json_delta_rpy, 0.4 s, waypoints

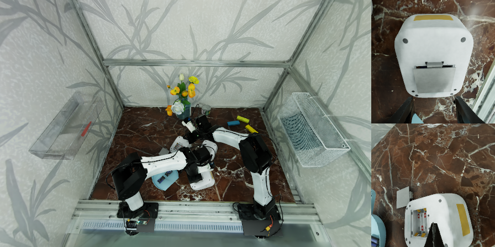R 395 73 92, 23 71 -67, 72 -58 -37, 0. L 156 14 75, 0 -19 -98, -96 -27 5, 53. Camera -131 60 892, 62 1 -78, 1 -100 0

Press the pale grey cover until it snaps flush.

{"right": {"rotation": {"roll": 0.0, "pitch": -0.1, "yaw": 0.1}}, "left": {"position": {"x": -1.4, "y": 0.8, "z": 6.2}, "rotation": {"roll": -0.9, "pitch": -0.4, "yaw": 0.0}, "grip": 0.22}}
